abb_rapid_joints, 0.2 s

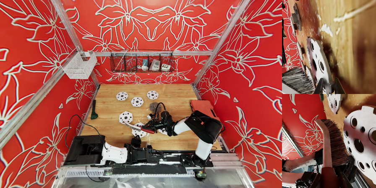R joints 41 110 32 57 -58 85, 188 44 93, -17 97 -19, -20 -22 -96, 30. L joints -87 86 20 -3 -53 26, 143 94 29, 81 -16 -57, -55 12 -82, 14. Camera -60 64 791, 64 1 -76, 0 -100 -1
T_ROB_R: MoveAbsJ [40.9,109.9,31.6,56.5,-57.8,85.4], vmax, fine, tool0;
T_ROB_R: g_MoveTo 29.9;
T_ROB_L: MoveAbsJ [-87.5,86.2,20.0,-3.1,-53.2,26.2], vmax, fine, tool0;
T_ROB_L: g_MoveTo 14.5;

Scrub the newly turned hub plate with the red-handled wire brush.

T_ROB_R: MoveAbsJ [41.0,109.7,31.8,59.4,-58.2,85.4], vmax, fine, tool0;
T_ROB_R: g_MoveTo 0.0;
T_ROB_L: g_MoveTo 10.6;
